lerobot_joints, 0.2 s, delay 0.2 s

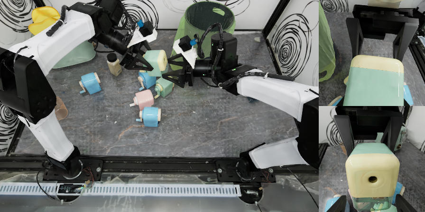R joints 24 81 47 10 -50 -16, 292 -29 214, 22 94 -27, 97 -24 -4, 69. L joints -22 103 94 -62 54 63, 308 31 231, -14 -82 -56, -99 13 6, 56. Camera -129 -1 703, 49 0 -87, 1 -100 0
{"right_j1.pos": 24.4, "right_j2.pos": 80.6, "right_j3.pos": 46.6, "right_j4.pos": 10.0, "right_j5.pos": -49.6, "right_j6.pos": -15.7, "right_grip.pos": 74, "left_j1.pos": -22.0, "left_j2.pos": 102.9, "left_j3.pos": 93.9, "left_j4.pos": -62.1, "left_j5.pos": 54.3, "left_j6.pos": 62.9, "left_grip.pos": 61}

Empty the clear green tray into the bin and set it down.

{"right_j1.pos": 24.4, "right_j2.pos": 80.8, "right_j3.pos": 46.0, "right_j4.pos": 11.9, "right_j5.pos": -49.4, "right_j6.pos": -15.6, "right_grip.pos": 73, "left_j1.pos": -22.0, "left_j2.pos": 102.9, "left_j3.pos": 93.9, "left_j4.pos": -62.1, "left_j5.pos": 54.3, "left_j6.pos": 62.9, "left_grip.pos": 44}
